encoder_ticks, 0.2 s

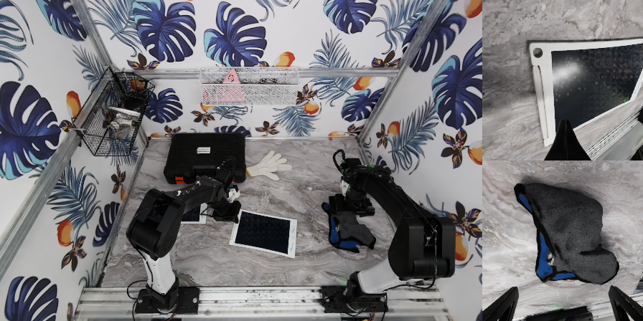R joints 0 88 66 -68 8 6, 260 -326 112, -2 -13 -99, -10 -99 13, 92. L joints -28 104 64 -42 27 -17, 266 83 50, -11 -45 -89, -19 -87 46, 0. Camera -121 60 897, 63 0 -77, 0 -100 -1
2051,3054,2796,1275,2137,2113,92,1732,3232,2771,1569,2353,1856,0

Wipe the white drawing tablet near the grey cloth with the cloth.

2145,3108,2745,1349,2273,2256,93,1732,3232,2771,1569,2353,1856,0
